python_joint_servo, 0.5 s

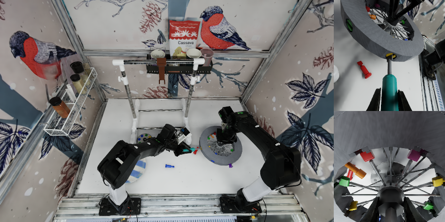R joints 12 95 79 -73 1 22, 295 -244 131, 2 1 -100, -18 -98 -1, 32. L joints -39 102 53 8 47 0, 257 -55 112, -6 -89 -46, -85 -20 49, 21. Camera -93 87 894, 63 -2 -77, -1 -100 1
right.servo_j([0.216, 1.659, 1.374, -1.266, 0.012, 0.389])
right.gripper.move(0.032)
left.servo_j([-0.675, 1.783, 0.931, 0.138, 0.828, -0.002])
left.gripper.move(0.021)

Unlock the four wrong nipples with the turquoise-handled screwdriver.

right.servo_j([0.216, 1.659, 1.374, -1.266, 0.016, 0.388])
right.gripper.move(0.000)
left.servo_j([-0.611, 1.898, 0.997, 0.153, 1.098, -0.304])
left.gripper.move(0.000)
